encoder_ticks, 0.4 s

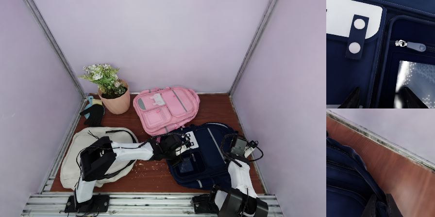R joints -23 60 25 -21 22 28, 206 -464 69, 31 -55 -77, -86 -51 2, 12. L joints -63 118 77 -15 1 4, 229 -145 46, 24 -52 -82, -92 -39 -1, 57. Camera -120 -71 876, 64 2 -77, 1 -100 -1
1783,2731,2337,1804,2302,2363,12,1331,3389,2929,1881,2061,2096,57

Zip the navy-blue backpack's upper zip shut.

1687,2797,2335,1974,2139,2132,0,1329,3409,2916,1863,2070,2097,56
